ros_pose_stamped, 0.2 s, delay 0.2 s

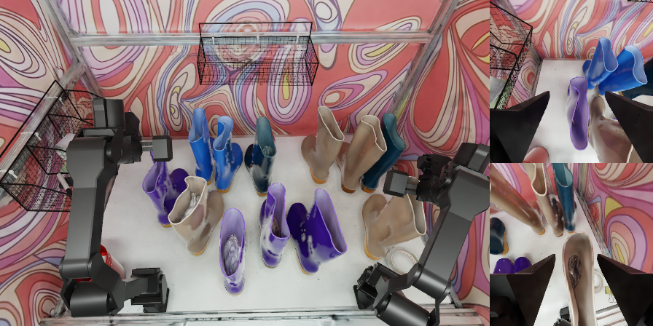R 200 -399 267, 58 -12 -80, -28 -96 -6, 66. L 287 312 348, 71 1 -71, 2 -100 0, 86. Camera -208 43 874, 64 0 -77, -1 -100 -1
right_pose: {position: {x: 0.1998, y: -0.3993, z: 0.2668}, orientation: {x: 0.938, y: -0.145, z: 0.314, w: 0.016}}
right_gripper: {position: 0.0659}
left_pose: {position: {x: 0.2874, y: 0.3122, z: 0.3482}, orientation: {x: -0.924, y: -0.012, z: -0.382, w: 0.003}}
left_gripper: {position: 0.0860}

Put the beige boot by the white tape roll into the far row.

right_pose: {position: {x: 0.2027, y: -0.3993, z: 0.2554}, orientation: {x: 0.938, y: -0.145, z: 0.316, w: 0.016}}
right_gripper: {position: 0.0246}
left_pose: {position: {x: 0.2874, y: 0.3121, z: 0.3482}, orientation: {x: -0.924, y: -0.012, z: -0.381, w: 0.002}}
left_gripper: {position: 0.0856}
